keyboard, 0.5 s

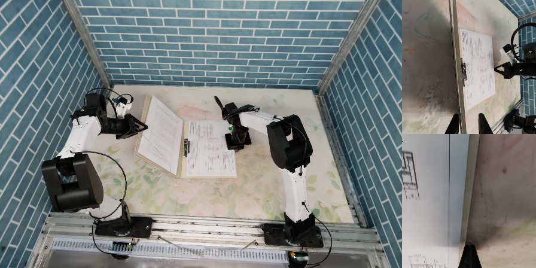R 148 893 526, 3 100 -1, 99 -2 12, 0. L -231 714 518, 67 64 38, 71 -70 -8, 21. Camera 906, -1 82 57, 100 1 0

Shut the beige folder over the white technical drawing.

L> d53 r22 s3 i3 q1 j15 x1
